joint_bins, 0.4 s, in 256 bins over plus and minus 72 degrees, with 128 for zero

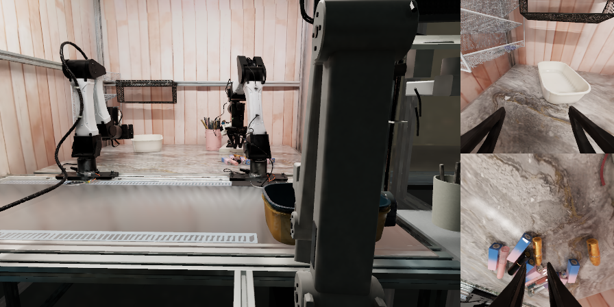R joints 13 109 83 -64 1 -31, 343 -230 64, -1 -1 -100, 69 -72 -1, 33. L joints 0 90 14 68 -10 -4, 375 334 117, 97 17 -16, 18 -98 5, 94. Camera -974 -237 278, 98 3 -19, 3 -100 0

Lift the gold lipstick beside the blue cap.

127 131 122 137 128 123 88 128 128 128 128 128 128 255
